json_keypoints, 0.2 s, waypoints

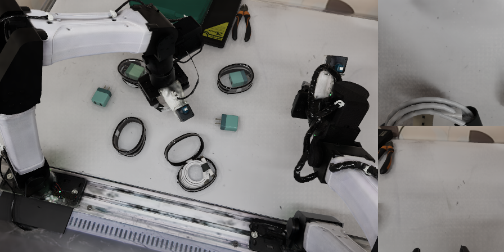R 340 -280 126, 91 6 -42, 7 -100 0, 28. L 273 63 59, 0 0 -100, -70 72 0, 59. Camera -85 -81 698, 42 10 -90, 22 -98 0
{"right": {"points": [231.1, -286.9, 176.6, 338.3, -256.1, 126.2, 341.4, -303.8, 126.4]}, "left": {"points": [272.4, 63.2, 179.4, 245.1, 91.0, 59.3, 300.0, 34.8, 59.5]}}

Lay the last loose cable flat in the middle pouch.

{"right": {"points": [231.1, -286.9, 176.4, 338.3, -256.1, 126.0, 341.4, -303.9, 126.1]}, "left": {"points": [241.0, 51.7, 247.3, 217.0, 75.8, 127.1, 266.0, 26.3, 127.6]}}
